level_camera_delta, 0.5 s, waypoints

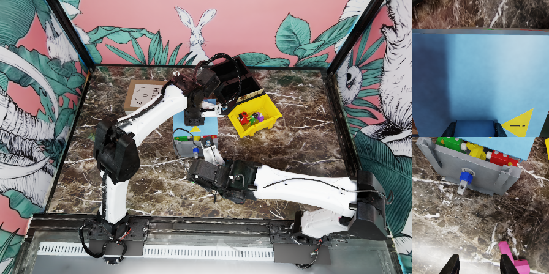R 23 718 267, -17 81 56, 93 -5 36, 35. L -40 735 470, 0 96 27, 5 27 -96, 34. Camera 875, 0 88 47, 100 0 0

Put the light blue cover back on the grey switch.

R500500500500500500501 L497502499501500501466
